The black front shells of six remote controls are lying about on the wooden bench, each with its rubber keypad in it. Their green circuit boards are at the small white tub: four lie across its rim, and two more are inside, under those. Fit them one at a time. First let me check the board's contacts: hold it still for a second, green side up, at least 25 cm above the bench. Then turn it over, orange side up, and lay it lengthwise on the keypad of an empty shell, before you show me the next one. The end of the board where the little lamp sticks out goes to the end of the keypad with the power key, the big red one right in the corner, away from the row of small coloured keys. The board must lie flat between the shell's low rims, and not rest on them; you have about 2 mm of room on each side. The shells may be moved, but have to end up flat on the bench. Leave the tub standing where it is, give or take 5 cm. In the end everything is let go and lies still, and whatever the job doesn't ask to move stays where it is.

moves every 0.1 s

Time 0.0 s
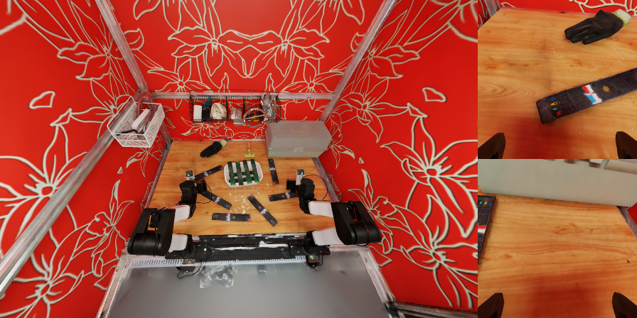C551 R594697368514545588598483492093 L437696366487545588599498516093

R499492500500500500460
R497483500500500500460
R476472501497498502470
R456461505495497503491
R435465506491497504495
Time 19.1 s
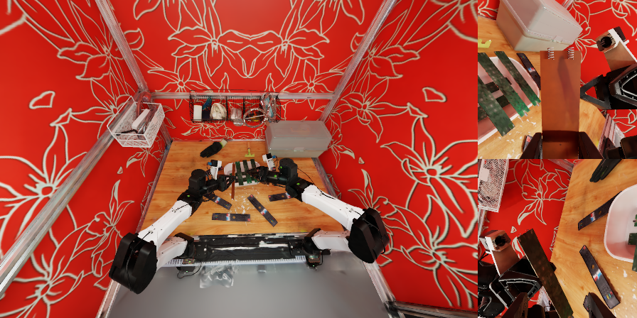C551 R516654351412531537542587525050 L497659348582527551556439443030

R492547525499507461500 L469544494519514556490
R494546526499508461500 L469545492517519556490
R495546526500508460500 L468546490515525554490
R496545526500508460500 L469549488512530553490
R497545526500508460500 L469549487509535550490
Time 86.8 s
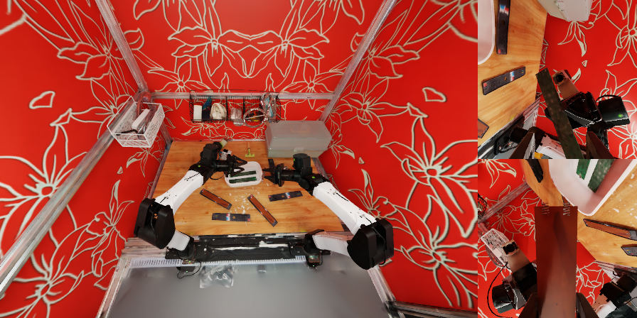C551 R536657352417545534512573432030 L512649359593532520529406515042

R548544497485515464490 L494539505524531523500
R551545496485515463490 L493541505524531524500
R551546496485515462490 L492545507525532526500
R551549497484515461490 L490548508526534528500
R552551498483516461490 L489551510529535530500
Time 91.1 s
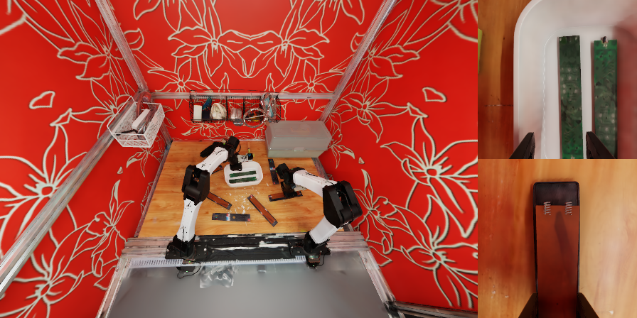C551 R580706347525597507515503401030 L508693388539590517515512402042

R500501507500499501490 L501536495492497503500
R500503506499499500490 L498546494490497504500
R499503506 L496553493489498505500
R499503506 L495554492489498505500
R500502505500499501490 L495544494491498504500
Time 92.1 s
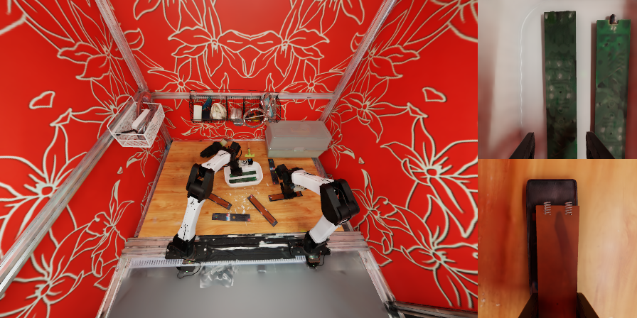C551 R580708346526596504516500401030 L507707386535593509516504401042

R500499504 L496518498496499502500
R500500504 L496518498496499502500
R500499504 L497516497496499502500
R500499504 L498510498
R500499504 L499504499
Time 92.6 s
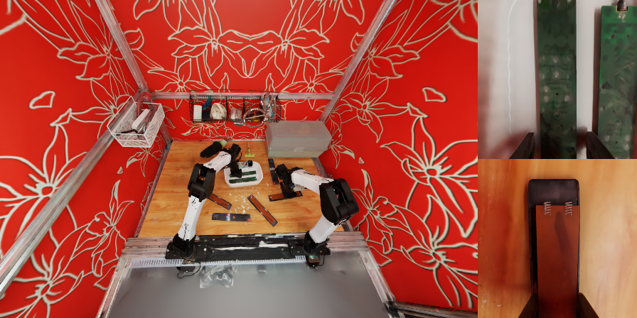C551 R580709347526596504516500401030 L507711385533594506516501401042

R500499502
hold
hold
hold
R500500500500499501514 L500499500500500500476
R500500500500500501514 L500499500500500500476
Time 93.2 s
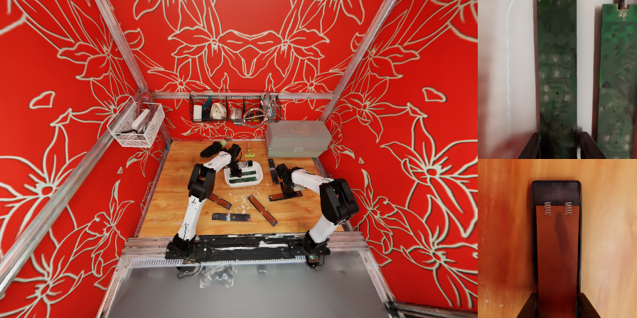C551 R580708347526596504516500401037 L507711385533594506516500401031

R500500500500500501511 L500499501500500500486
L500499501500500500489
L500499501501500500489
L500499501501500499489
hold
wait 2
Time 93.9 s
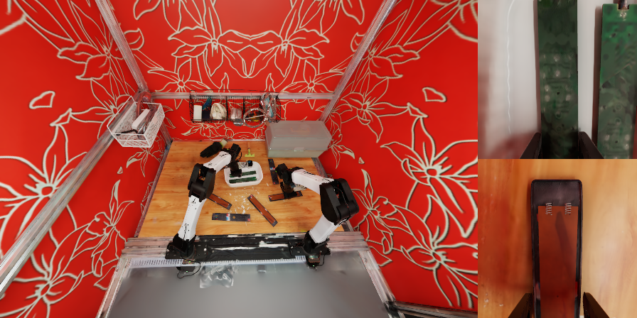C551 R580709347525597504516500401042 L507711385533594506517500401030

hold
hold
hold
hold
R499489500501499500512 L500491499
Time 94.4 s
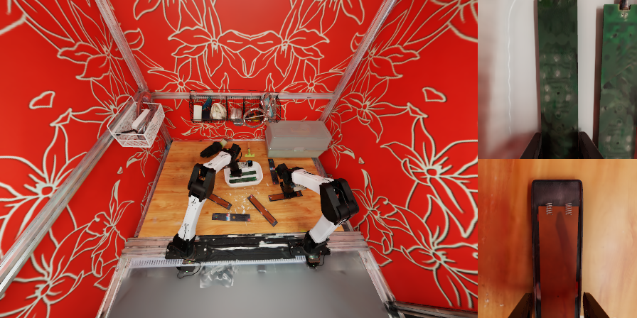C551 R580709347525597504516500401045 L507711385533594506517501401030

R497479499501499500512 L500484499
R486460500509497508507 L500466499
R475444500517494515500 L499448499
R465439498523492522500 L501433497501498499490
R458445496525490525500 L502427493501496499490
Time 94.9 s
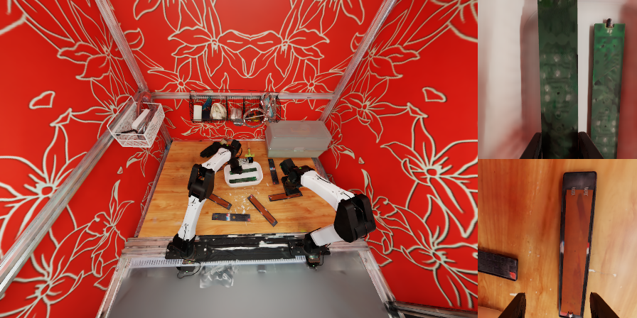C551 R574690349510596525518523404054 L507702386533594507517501402030

R455459494524489526500 L498430480500489500490
R452466497524488527500 L496432471499483500490
R449465503527489529500 L495435465499477500490
R446460507529489531500 L496439462500474500490
R444457509531490533500 L496445463499471500490
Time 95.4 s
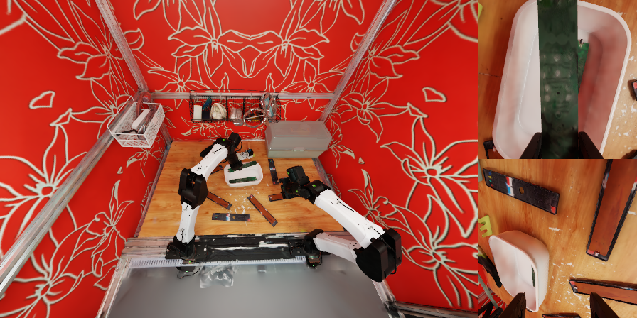C551 R559678345476581553518557420054 L505679376532594514538500408030

R443454511532490533500 L494449465499469501490
R442452512532490534500 L493450467499468501490
R442448513533490534500 L492451466499468501490
R444446513533491534500 L490451464499467501490
R446443511533491533500 L489449464500467501490
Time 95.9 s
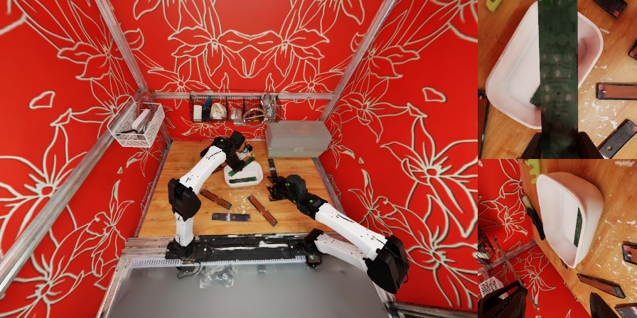C551 R541669347446548569503583445054 L505662364525594522568499427030

R449443511530493531500 L489448468501469501490
R452445510528494528500 L489446472502471500490
R462452509522496523500 L488457479502478501490
R472458507518498519500 L487468484501484501490
R485465505513500514500 L488481490500490502490
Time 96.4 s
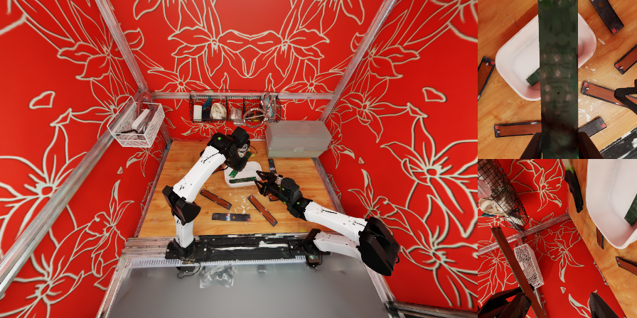C551 R526660351433519572487592464054 L503648356520594528585498447030

R491473502510500511500 L491488493501494502490
R495478501507500508500 L495492496501496502490
R496483500506500506500 L497493498502498502490
R496487500504500505500 L498493499502499502490
R496489500504500505500 L499493500503499501490
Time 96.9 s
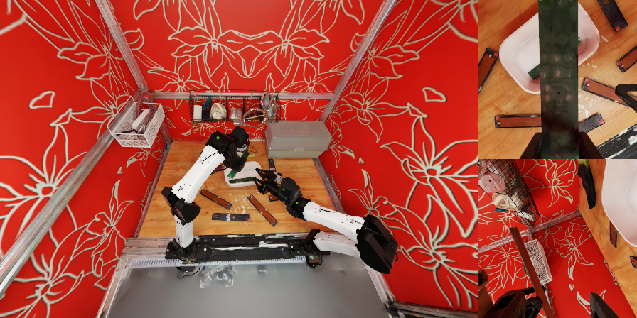C551 R524656351433512573482593469054 L502646354518594528587498451030

R497490499503500504500 L499494500
R498492499502500503500 L499499500
R500495499
R500498500
hold
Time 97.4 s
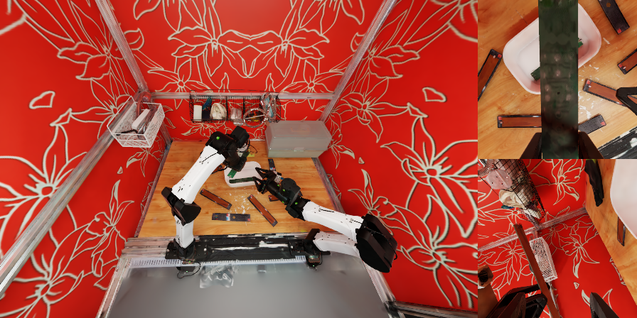C551 R524654351432508573479593471054 L502646355517594530587500451030

hold
hold
hold
hold
hold
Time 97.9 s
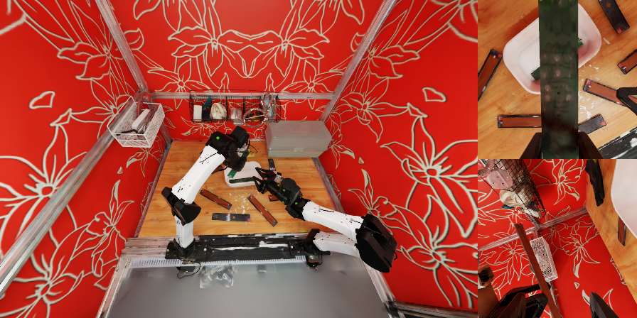C551 R524653351432508573479593471054 L502646355517594530587500451030

hold
hold
hold
hold
hold
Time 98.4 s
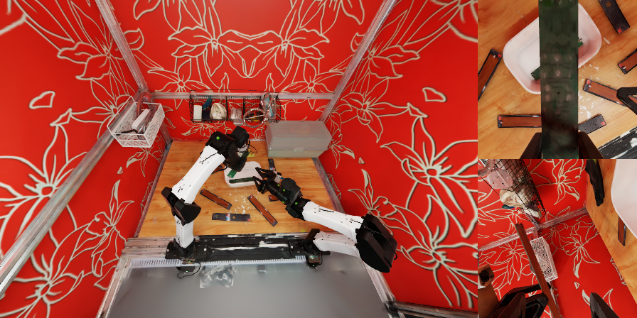C551 R524653351432508573479593471054 L502646355517594530587500451030

hold
hold
hold
hold
L501500500497498495490
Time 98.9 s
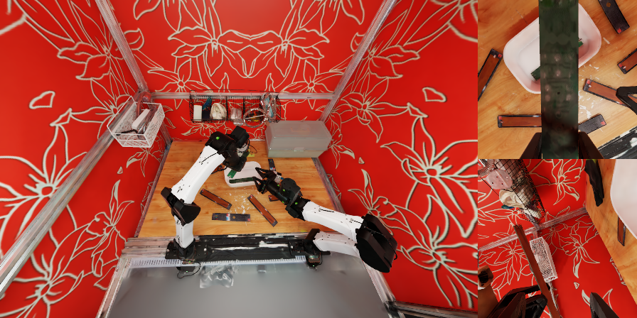C551 R524654351433508573479593471054 L502645354517594530587500451030

L502501499493496489490
L505502495485492477490
L508502493479488466490
R500499500 L512500491475485458490
L520497489473485453490
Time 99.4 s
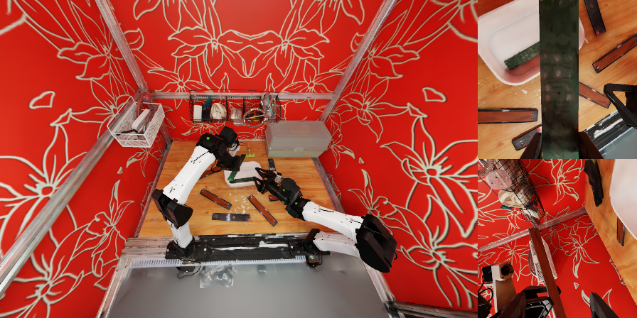C551 R524654351433508573480593471054 L500649351540591515588466468030

L527494489473486450490
L529491491474486448490
L529487493475487449490
L528483495476487450490
L527478498480489454490
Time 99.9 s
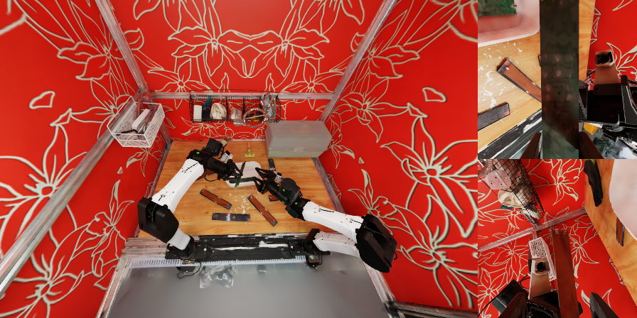C551 R524654351433509573480593471054 L506654345579561502560421507030

L524477499484490458490
L522474501488493465490
L520474502491495469490
R496496501 L517474504495498477490
R492494502 L514478503498499483490
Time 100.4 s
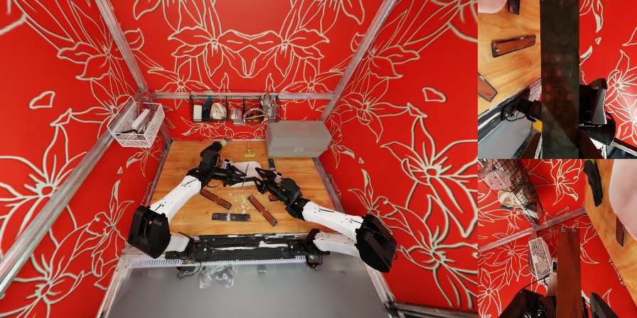C551 R524654351432509573480593470054 L512652344595532505529409529030

R484491505 L511479502500501488490
R477489508 L507483500502502492490
R479494509 L504488500502503494490
R484497507 L503492499502503496490
R493500505 L502494498501503497490
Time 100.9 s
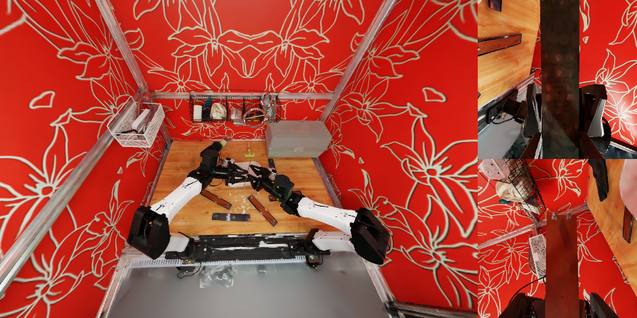C551 R517651353431508572480594471054 L514649345597525506522407529030

R496500503 L502496498501503497490
R498500503 L502497498501503498490
R498500502 L501499499
R498500502
R497500502
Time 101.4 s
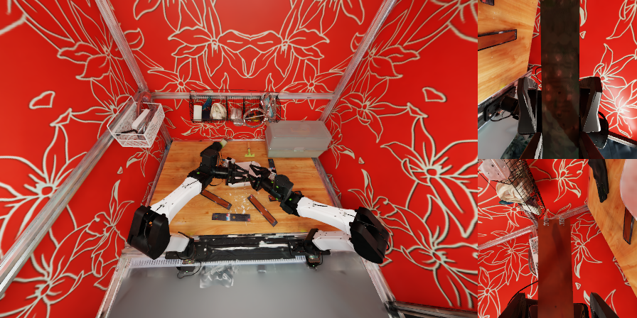C551 R516651353432508573480594471054 L514647344597522504521406528030

R498500502 L500502502
L500502502
L500502502
L500502502
L500502502
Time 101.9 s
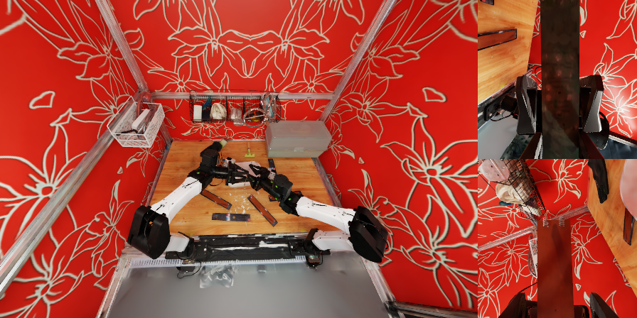C551 R516651354433508573480593471054 L514647344597523504521406528030

L500501502
hold
hold
hold
hold
R500500500500500500465
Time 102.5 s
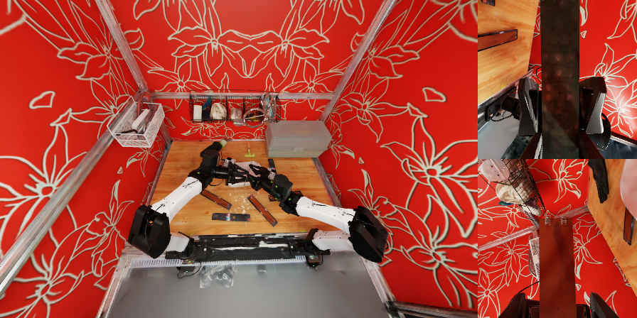C551 R516651354433508573480593471046 L514648344597523503521406527030

R500500500500500500465
R500500500500500500481
R500499500501500500490
R500499500501500500490
R500499500501500500490
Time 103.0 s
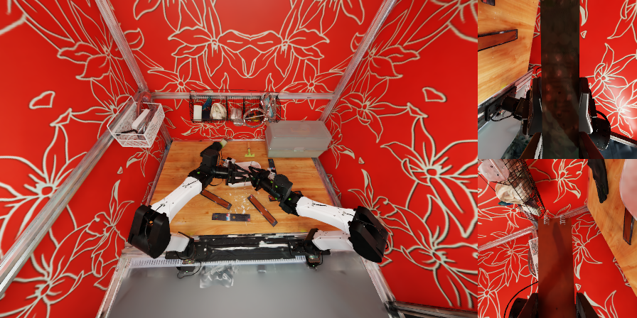C551 R516651354432508573480593471030 L514648344597523503521406528030

hold
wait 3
L500500501500499500517
L500500500500499500517
L499500501500499500514
L498500502
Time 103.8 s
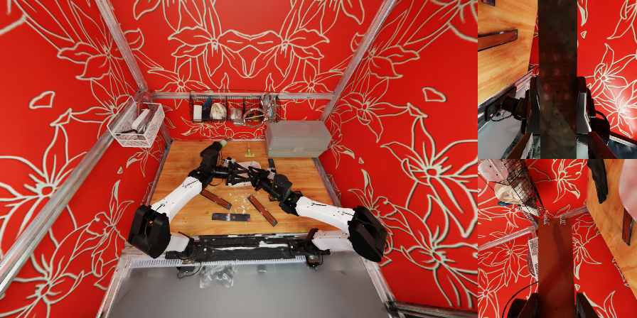C551 R516651354433509573480594471030 L514648344597523504521406528046

R510501500501500499490 L490500505
R520504501500500496490 L483499507501500501500
R533515511501496484490 L479504512507505504500
R543525520501492472490 L481511512513511508500
R542537526500488462490 L487521510517517512500
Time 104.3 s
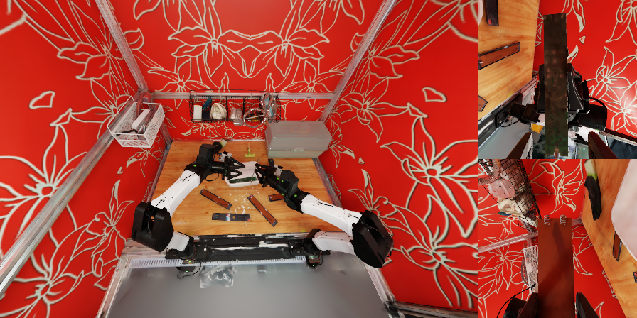C551 R528654361436516575494596474030 L509646351596527505526405517046

R534543524498484456490 L490529506519520514500
R528544522497480455490 L492534503522523517500
R528551522496480453490 L493537502525525518500
R531555522495481452490 L493541506531528522500
R533555521495481453490 L493546508534530525500
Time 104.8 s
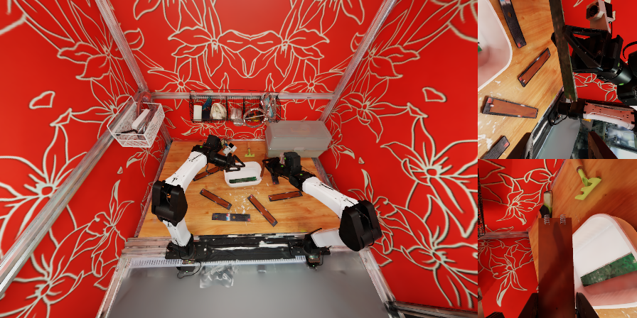C551 R541666377444550566548585476030 L509655360588547494544414475046

R534553521495482453490 L493549510537532527500
R537552522496483454490 L494550509538533528500
R539552523496485454490 L495551510538533529500
R542553525497486454490 L494551514539533529500
R543554526497487454490 L494553518540532529500
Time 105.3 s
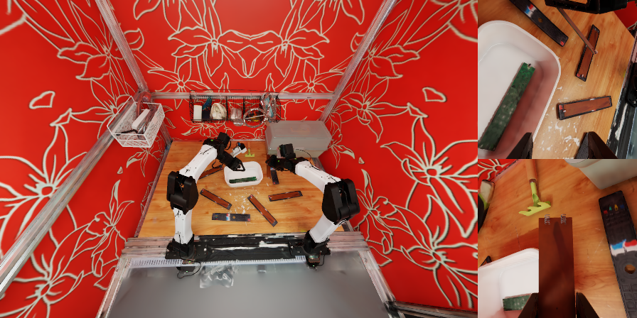C551 R552683390467575557588547489030 L509670368567575497546456423046

R543554527497488455490 L495554522540532529500
R540555523498490460490 L496554525539530527500
R537554520498492464490 L497558525536528526500
R529543512498495475490 L496554519526521521500
R521530509500498485490 L496545514518515515500
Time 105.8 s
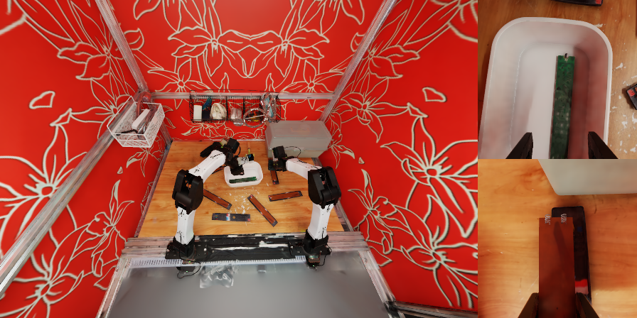C551 R562704398495585552600505502030 L510686375545588515522506403046

R513512506501500493490 L496530509510509509500
R510504503501501497490 L496519504505505506500
R509505499 L497515499501503504500
R509507496497502498490 L497515495499502503500
R509508495497502499490 L498516493497502503500
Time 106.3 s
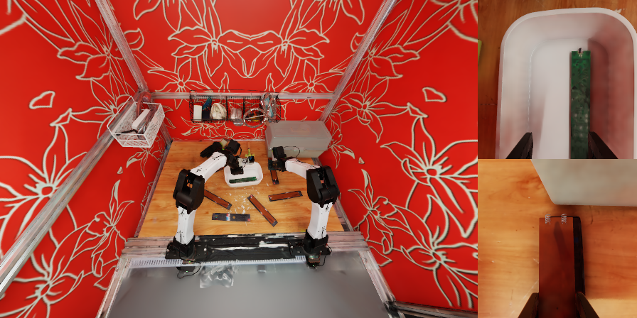C551 R562704400497583555600501503030 L509689379543588522517516403046

R509508495496503499490 L498516491496501503500
R508508495496502499490 L498513492496501503500
R505507494497502499490 L498510493497501502500
R502507494497501500490 L498507495
R501506495 L499504497
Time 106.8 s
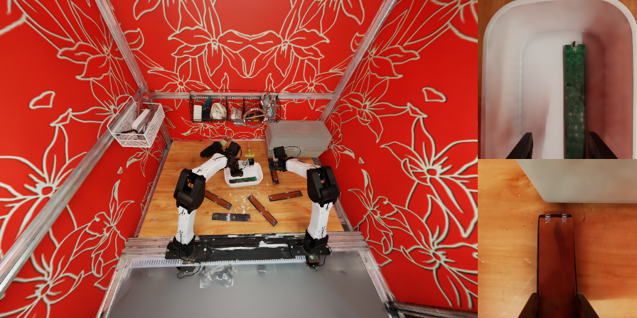C551 R565705400499584554600500502030 L509692377541589520515514402046

R500505496
R500504497
R500502498
L500498500
L500498500
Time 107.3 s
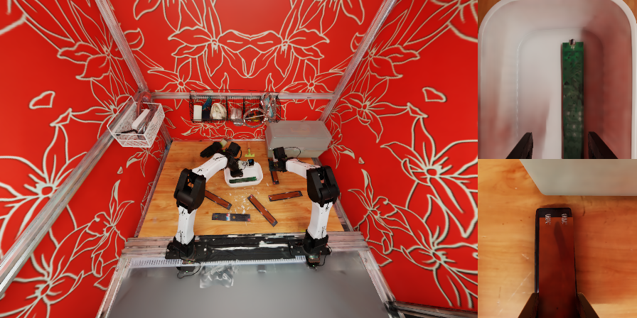C551 R565706399499585553600500501030 L509693377540590519515514402046

L501498501
L501498501
L501498501
L501498501
L500498501
L500498501
L501498501
L501498501
L501498501
L501498501
R499500500 L505499501
L510500501499500500500
R498501500500498500490 L521505500
R497501501 L528510500496499501500
R497502501 L528519498494498502500
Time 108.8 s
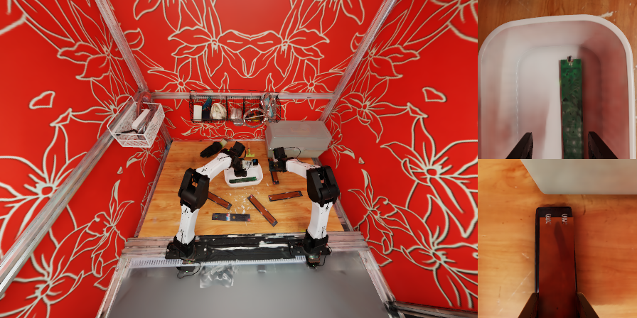C551 R565706399499585553600501501030 L516693377541589517512513402046

R498503501499498500490 L525523499493497503500
R498504501 L511531497492497504500
R498505500 L501535497491496505500
R499505501 L494537496492496505500
R499504501499498499490 L493535496492497505500
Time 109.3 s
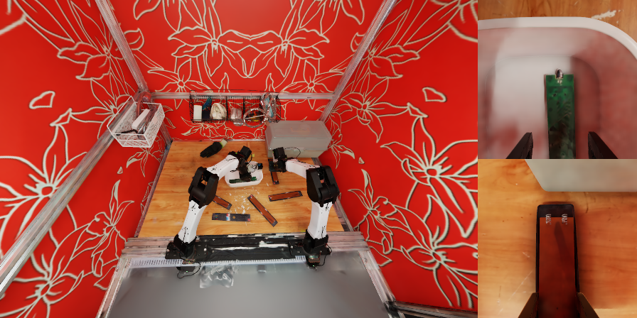C551 R564707399498585552600501502030 L521704375537592509512505401046

R499504501 L493527498494497504500
R499504501 L494521498496497503500
R499502501 L495512499497498502500
L495507500498498502500
L495506500498498502500
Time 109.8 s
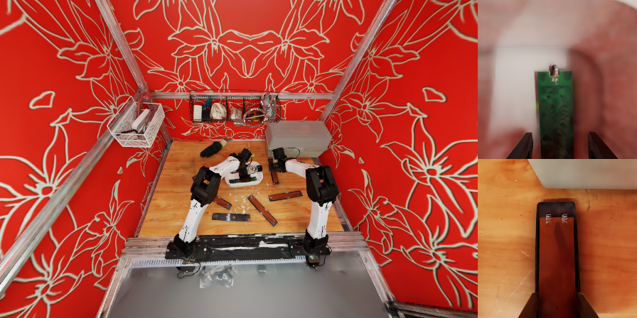C551 R564708398498586551600501503030 L521709375535593506513502401046

L496506500498498502500
L496506500
R499499502 L495505501
R499499502 L496505500
R499499502 L497503500
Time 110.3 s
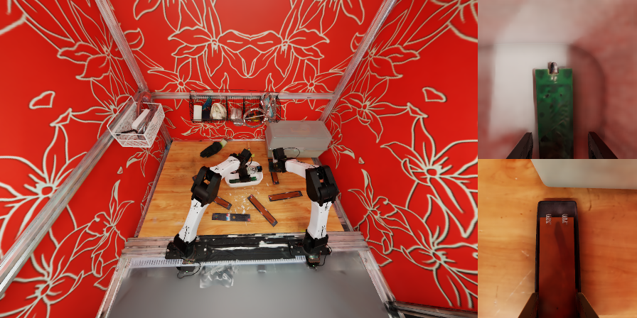C551 R564708399498586551600500504030 L520711374534594505513501401046

L499502500
hold
hold
hold
hold
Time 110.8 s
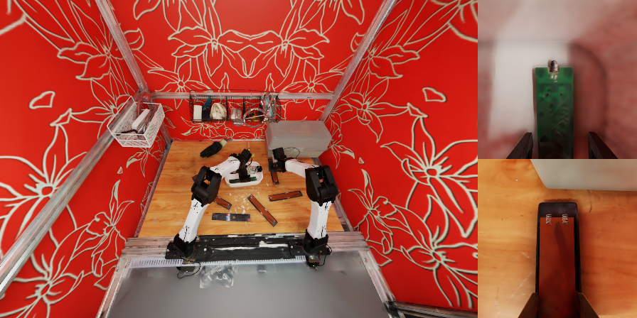C551 R564708399498586551600500504030 L520711374533594505514500401046

R500499500500501500514 L500499500501500500473
R500499500500501500514 L500499500501500499473
R500499500500501500510 L500500500500500499484
L500500500500500499490
R500501498 L500500500500500499490
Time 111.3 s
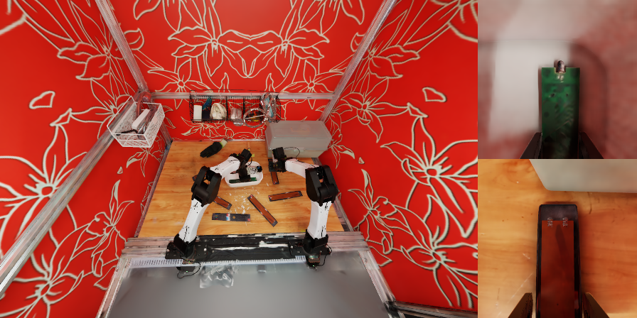C551 R564708399498586551600500504042 L520711375533594505514501401030

L500500500500500499490
hold
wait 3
R499494495
R498487491500499500500
R500481474
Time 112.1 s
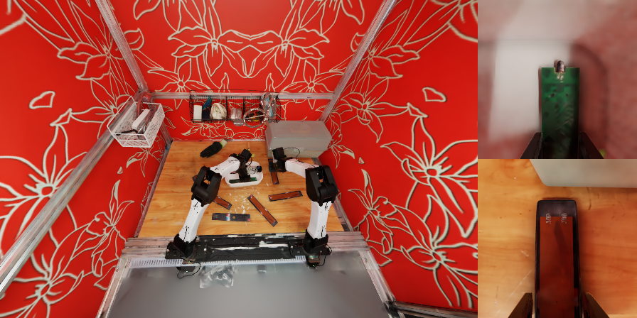C551 R564708398498587550600501503042 L520711375533594506514501401030

R501475458
R501472448
R499472450503499500500
R500479463503500500500
R502488473
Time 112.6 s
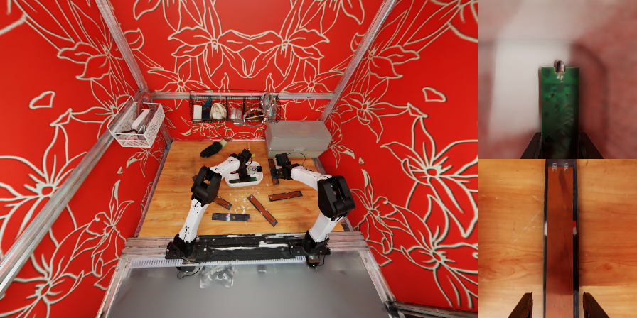C551 R564701381496587550600502504042 L520711375534594506514501401030

R503494485
R503496491
R501494495
R501493496
R501493496
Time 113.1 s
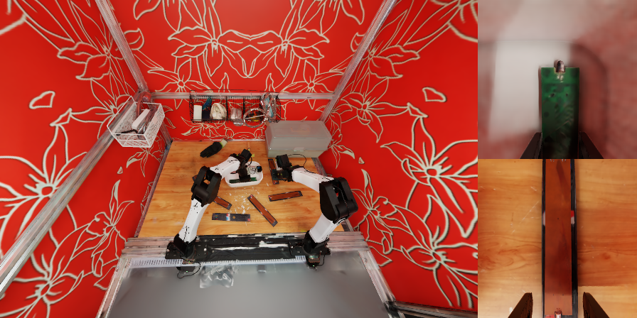C551 R565701378497587549600501503042 L520711375534594506514501401030

R501494497
R501496499
hold
hold
hold
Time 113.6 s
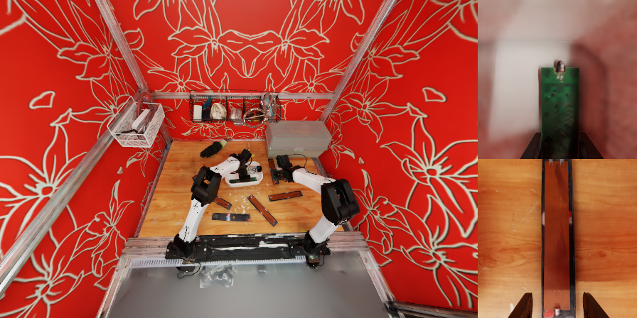C551 R565700378498586551600501503042 L520711375534594506514501401030

hold
hold
R500490500501500501512 L500491499
R501480500501501502512 L499483499
R494463496504504515507 L499464498
R487450494508507529500 L500444499
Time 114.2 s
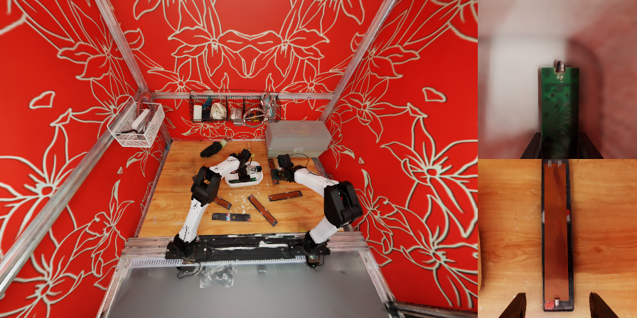C551 R565694376495585552600505501053 L519709374533594503514498401030

R479447492510508541500 L499428496
R476454488509507547500 L497421491503500499490
R472464489506504550500 L488426476
R468465490505501552500 L483431466501499500490
R465461491504497554500 L481437460
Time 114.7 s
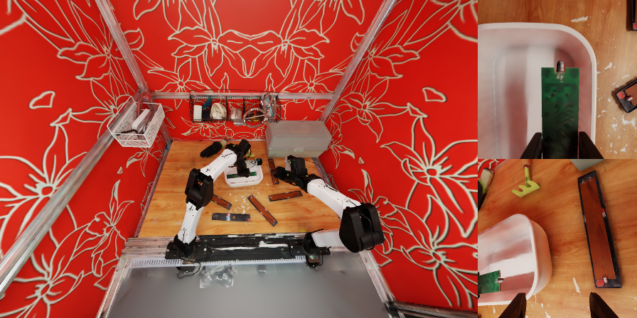C551 R558681369460567562583555493053 L516686369534594505515500401030

R463455491505493554500 L480443456501498501490
R462450490504488553500 L480447456
R461448488504483552500 L480450456500498501490
R460445484502477549500 L480451455
R458444479501473546500 L480451454501498502490
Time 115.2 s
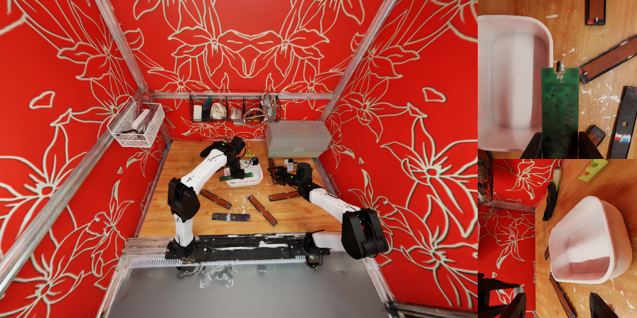C551 R546669365424531556537593498053 L508668354535593506518500402030

R457446476499467540500 L479451454
R458450472497463535500 L478451454501498502490
R456453469497461527500 L477454457500498503490
R455454467498460520500 L478455461501498503490
R462458473502469513500 L484462471502498503490
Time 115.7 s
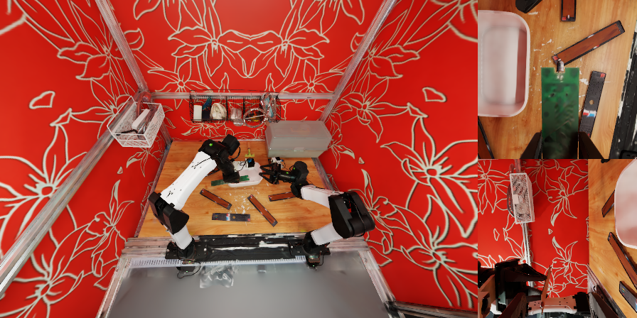C551 R530657357402501521500600495053 L501652340536593506520498402030

R472467480504478508500 L488469479502499503490
R485482487503487504500 L491479487502499503490
R493492495502493502500 L493486492502499502490
R498497500502496501500 L495491495503500502490
R499498502502497501500 L497491497503500502490
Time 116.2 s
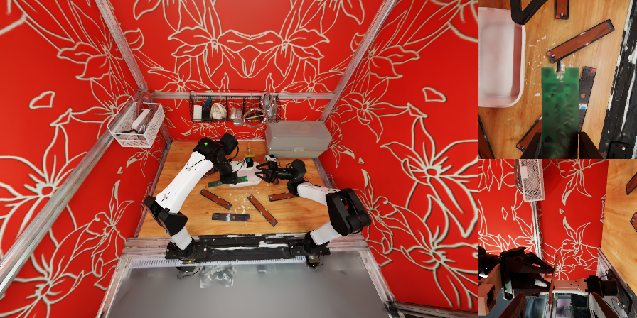C551 R525651353400496509495600495053 L499648336535594505521497402030

R499498502503497501500 L497491498504500502490
R499499502503497501500 L497491498504500502490
R499498502503498500500 L498492499504500501490
R500497501 L498493499
R500497501 L499495499
